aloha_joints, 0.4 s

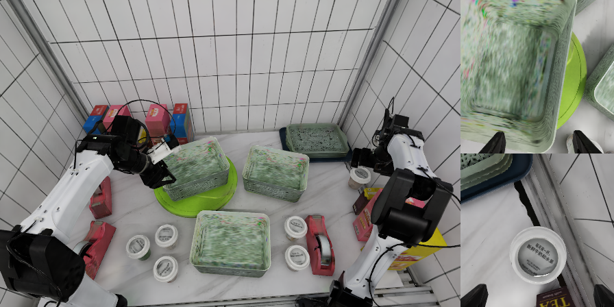R joints -29 113 98 -56 -1 -5, 398 -520 128, 30 -14 -95, -40 -92 1, 92. L joints -11 94 92 -64 24 43, 357 166 224, 28 -48 -83, -86 -51 1, 59. Camera -94 -15 818, 66 -2 -75, -6 -100 -2
[-0.194, 1.633, 1.598, -1.114, 0.420, 0.745, 0.64, -0.510, 1.964, 1.717, -0.975, -0.024, -0.086, 1.00]

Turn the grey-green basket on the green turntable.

[-0.261, 1.727, 1.637, -1.191, 0.423, 0.930, 0.60, -0.512, 1.976, 1.738, -0.994, -0.031, -0.092, 1.00]
